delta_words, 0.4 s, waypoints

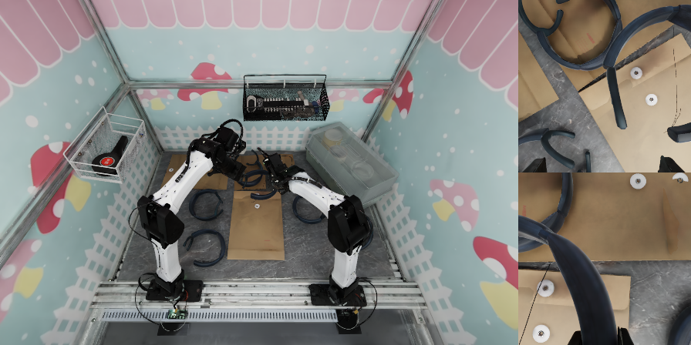R 81 776 564, -4 84 53, 100 1 6, 19. L -95 683 549, 21 91 36, 86 0 -51, 70. Camera 914, 1 78 63, 100 -1 0

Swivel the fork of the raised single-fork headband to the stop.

R left 1 up 2 near 1 tipaway 0 close 19 L right 10 down 37 away 17 tipaway 0 open 1
